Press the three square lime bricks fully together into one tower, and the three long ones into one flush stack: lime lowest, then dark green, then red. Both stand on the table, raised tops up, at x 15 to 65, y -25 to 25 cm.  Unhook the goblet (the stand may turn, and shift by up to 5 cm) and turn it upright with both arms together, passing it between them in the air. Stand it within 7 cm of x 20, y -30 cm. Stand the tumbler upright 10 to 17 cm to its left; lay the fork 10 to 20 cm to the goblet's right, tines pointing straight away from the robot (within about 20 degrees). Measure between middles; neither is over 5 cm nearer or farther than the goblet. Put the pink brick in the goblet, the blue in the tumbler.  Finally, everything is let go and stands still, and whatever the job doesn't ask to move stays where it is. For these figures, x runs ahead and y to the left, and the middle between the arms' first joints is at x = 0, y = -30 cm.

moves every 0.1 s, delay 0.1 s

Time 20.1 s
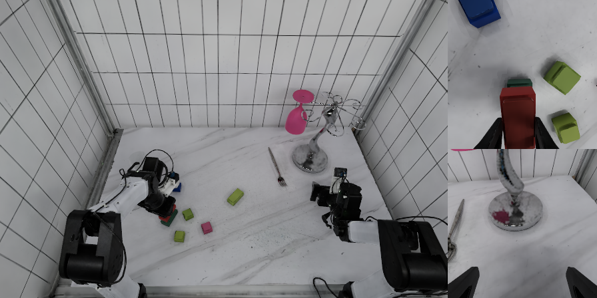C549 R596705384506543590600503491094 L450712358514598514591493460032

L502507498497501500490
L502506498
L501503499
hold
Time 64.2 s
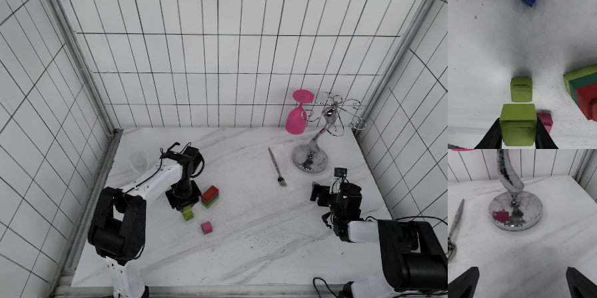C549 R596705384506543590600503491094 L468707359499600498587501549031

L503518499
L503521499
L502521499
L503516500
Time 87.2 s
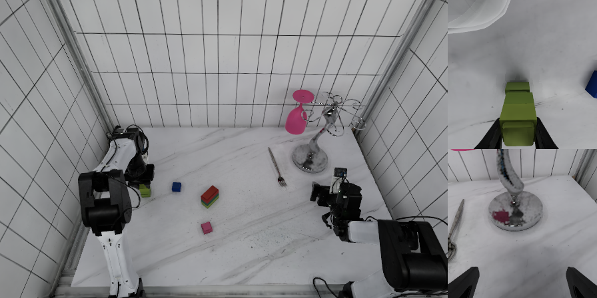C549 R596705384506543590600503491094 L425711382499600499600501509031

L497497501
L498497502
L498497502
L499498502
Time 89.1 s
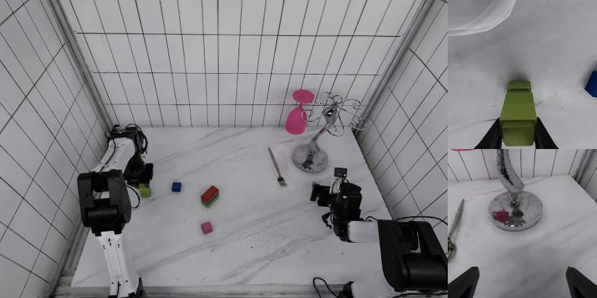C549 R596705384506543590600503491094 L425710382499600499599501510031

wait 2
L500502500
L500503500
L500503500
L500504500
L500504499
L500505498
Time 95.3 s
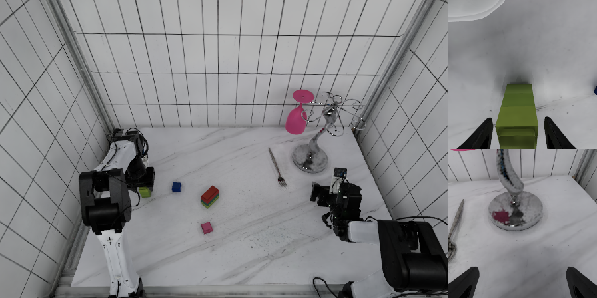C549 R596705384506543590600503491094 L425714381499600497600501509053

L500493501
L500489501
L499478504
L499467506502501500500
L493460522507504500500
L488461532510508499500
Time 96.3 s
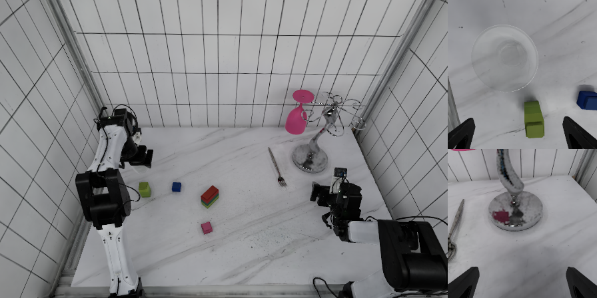C549 R596705384506543590600503491094 L418698399499599515600501501092

L493505528506509498500
L496506522505507498500
L498502513504504499500
L500497508503503499500
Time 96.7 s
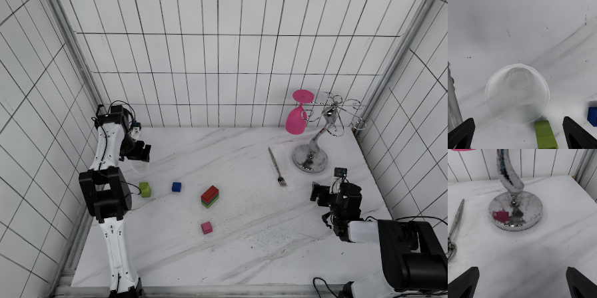C549 R596705384506543590600503491094 L415701407501598519600500493092

L500494507504502499500
L500494507504501499500
L500494506503501499500
L500495505503501499500
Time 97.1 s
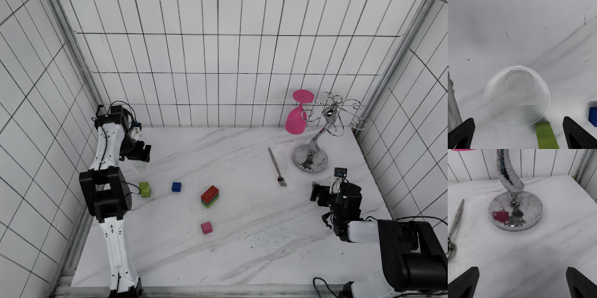C549 R596705384506543590600503491094 L415701407502598520600500492092

L500495505
L500497503
L500497503
L500498502
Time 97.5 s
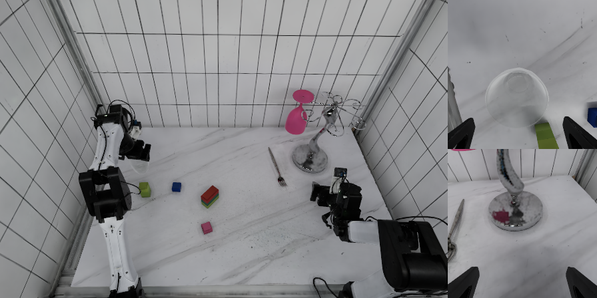C549 R596705384506543590600503491094 L415700408503598522600499491092

hold
hold
hold
hold
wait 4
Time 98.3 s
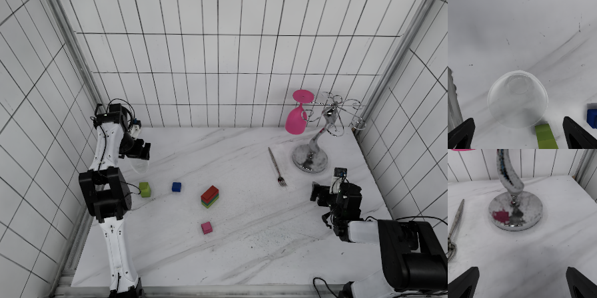C549 R596705384506543590600503491094 L415699409503597523600499491092

hold
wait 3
L499502502
L499505505501499501500
L498511507
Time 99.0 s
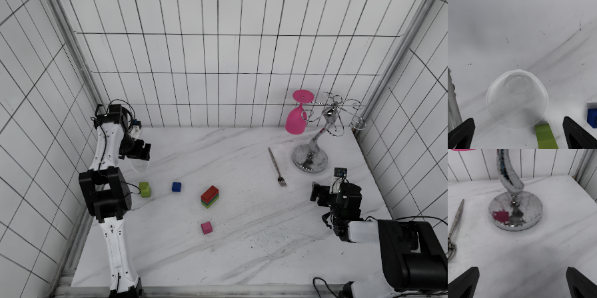C549 R596705384506543590600503491094 L415700409503597523600499491092

L498518509
L499523508
L499525508
L500522507
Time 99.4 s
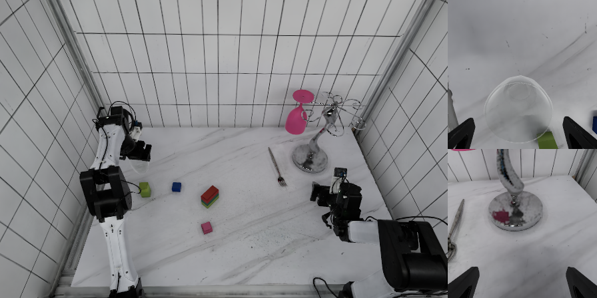C549 R596705384506543590600503491094 L414705410503597523600499491092

L500518508
L500512506
L500510505
L501507503
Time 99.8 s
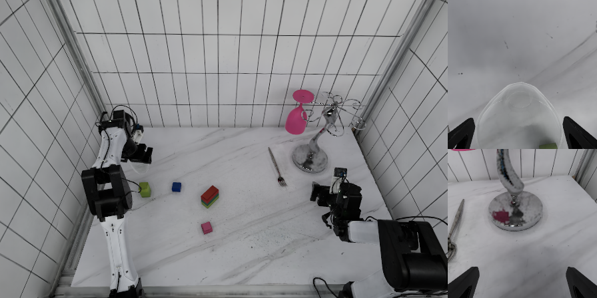C549 R596705384506543590600503491094 L414709412503597523600500491092

L501506503
L501505501
L501505501
L501504501
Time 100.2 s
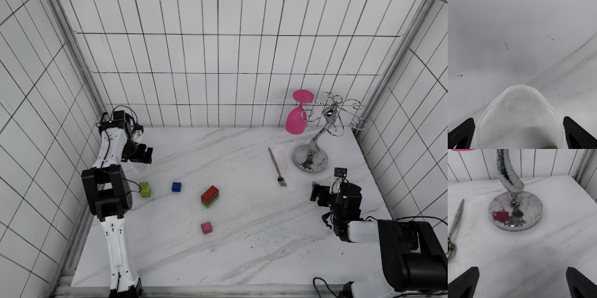C549 R596705384506543590600503491094 L414709412502597524600500491092

L501504501
L501504501
L500502501
hold
L499497501
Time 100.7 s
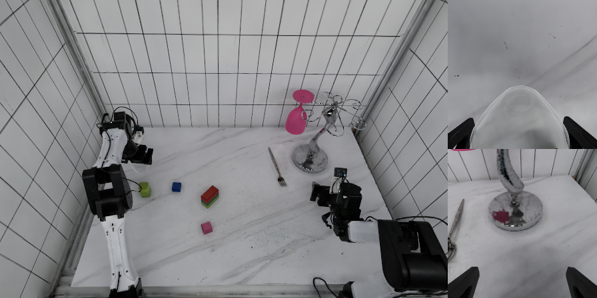C549 R596705384506543590600503491094 L414711412503597523600499491092

L500497501
L500497501
L500497501
L500497501
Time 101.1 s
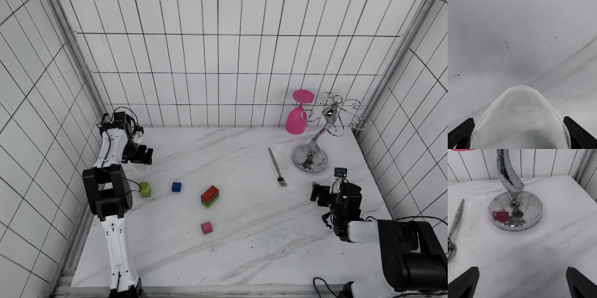C549 R596705384506543590600503491094 L414711412502597523600499492092

L500497501
L500497501
L499497501
L500498501
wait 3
L500499500500500500495
L500499500500500500495
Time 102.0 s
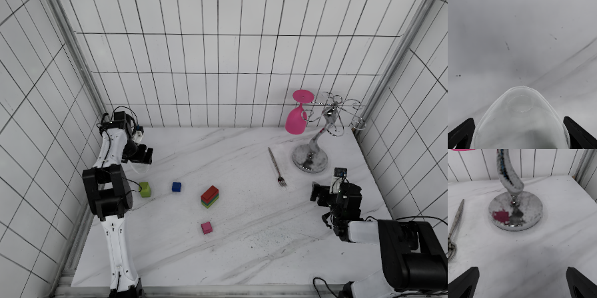C549 R596705384506543590600503491094 L414711412502597523600500492092

L500499500500500500491
L500500499500500500491
L500500499500500500491
L500501499500500500491
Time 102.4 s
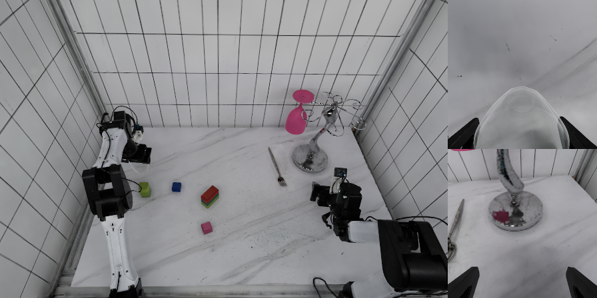C549 R596705384506543590600503491094 L414710412502597524600500492080

L500501499500500500491
L500501499500500500491
L500501499500500500491
L500501499500500500495
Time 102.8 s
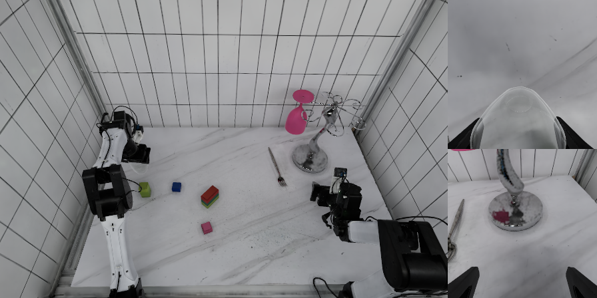C549 R596705384506543590600503491094 L414710412502597524600500492073

L500501499500500500495
L501491499500500500495
L500482499501500500506
L505459493503501501500
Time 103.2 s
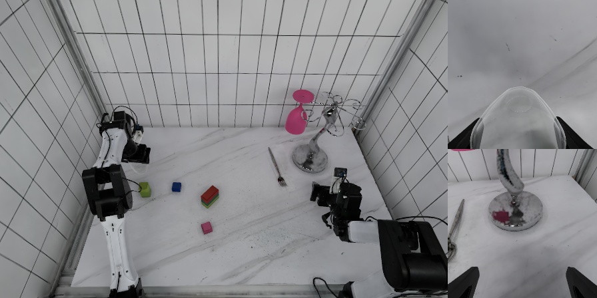C549 R596705384506543590600503491094 L414710412502597523600500492073

L509436488505501501500
L518422475507502501500
L526411465509502501500
L532418456508502501500
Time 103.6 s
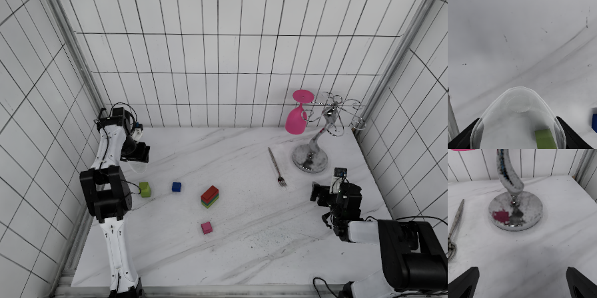C549 R596705384506543590600503491094 L417697406501597524600501491073

L534433453505502500500
L533456451
L533472450500501499500
L534489447
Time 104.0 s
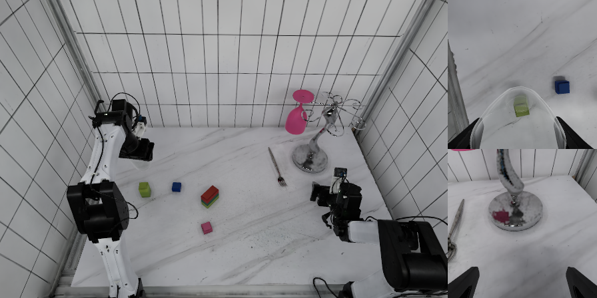C549 R596705384506543590600503491094 L428681392502596528599501488073

L535496448502501500500
L536504450504500500500
L536508456506500500500
L535510459507499499500
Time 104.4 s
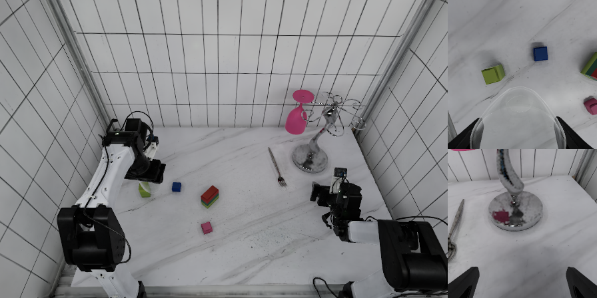C549 R596705384506543590600503491094 L442685369504597522599500484073

L535511461507499499500
L535511461507498499500
L536512460506498498500
L537513459505497498500
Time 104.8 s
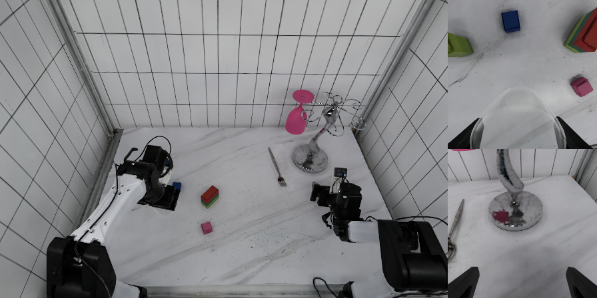C549 R596705384506543590600503491094 L454693351505597522598500480073

L536514458504496498500
L536515458504496499500
L535516457503495499500
L532518461503494500500
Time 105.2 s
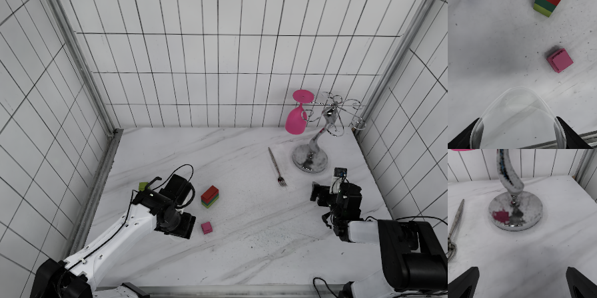C549 R596705384506543590600503491094 L466700335505597522597500476073

L528518465503493500500
L517517482503491500500
L508516496504491499500
L502509507505491498500
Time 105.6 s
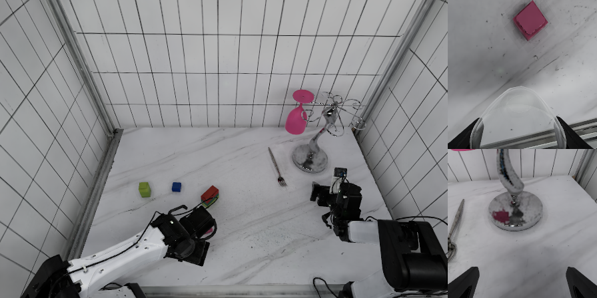C549 R596705384506543590600503491094 L474709322504598520597501476073

L502506509505495499500
L503501508504497499500
L502500507503498500500
L500500505
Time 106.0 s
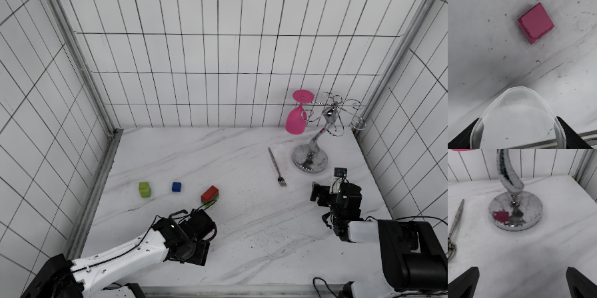C549 R596705384506543590600503491094 L475710323505597523598500480073

L499500504
L499500504
L499500504
L499500503
L499500502
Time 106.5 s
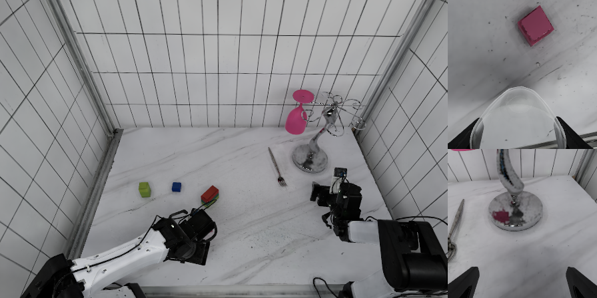C549 R596705384506543590600503491094 L475710323505597524598500480073

hold
hold
hold
L498500500500500501520
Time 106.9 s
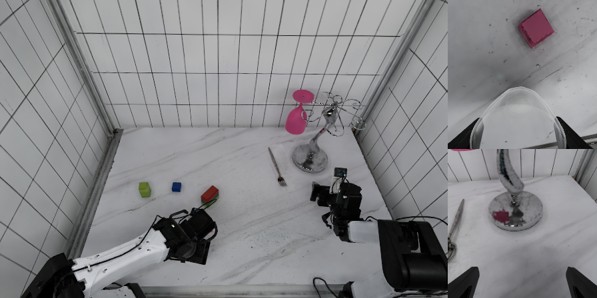C549 R596705384506543590600503491094 L475710324505597524598500481073

L498500500500500501520
L499500500500500501513
hold
hold
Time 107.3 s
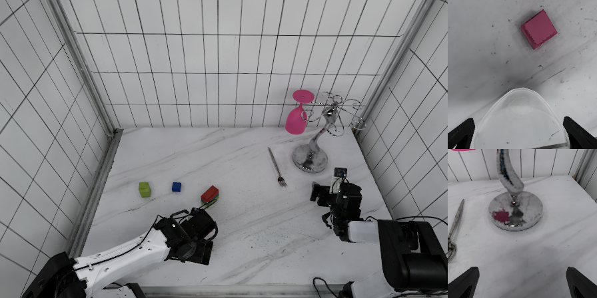C549 R596705384506543590600503491094 L474711324503597525598502481093

hold
L501494499
L501490499
L501479501
L501470503
L496461514498499499500
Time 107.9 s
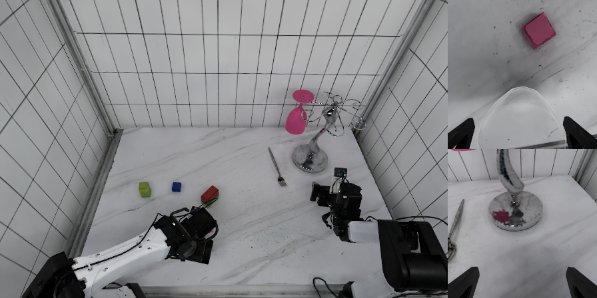C549 R596705384506543590600503491094 L475707325503597525598502481093

L491459524496499500500
L483465538492498501465
L480476544489500502465
L480492544488502502481
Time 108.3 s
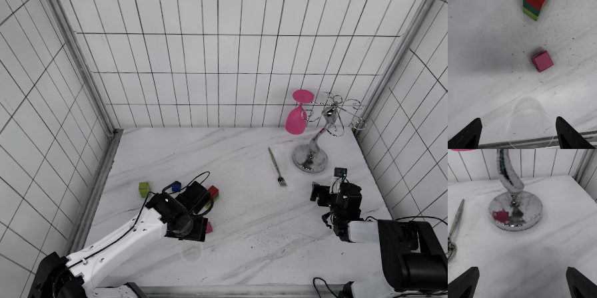C549 R596705384506543590600503491094 L472695336502597524599501490068

L483502542489504501500
L486512540490505499500
L488517543491505498500
L489518545493504498500
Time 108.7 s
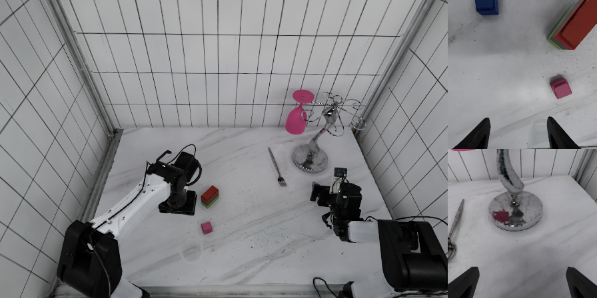C549 R596705384506543590600503491094 L463697354498599512600503494058

L490518548494503497500
L490518549495503497500
L489518550495502497500
L488519548495502497500
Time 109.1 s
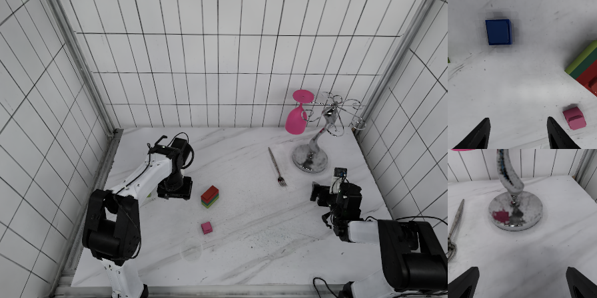C549 R596705384506543590600503491094 L458704371497600506600503496058

L488519545494501497500
L490516535494501498500
L492514528494501498500
L496510515494502498500
